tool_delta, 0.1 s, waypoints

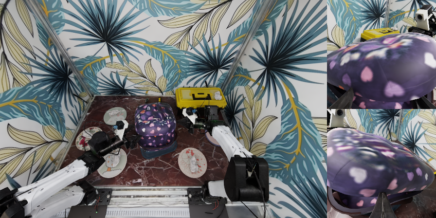R 93 587 372, -92 29 25, 26 0 96, 0. L -137 586 314, 77 13 63, 64 -14 -75, 81. Camera 799, 1 78 62, 100 -1 0

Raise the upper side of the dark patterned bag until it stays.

R511510484505502501500 L538487504505505491499
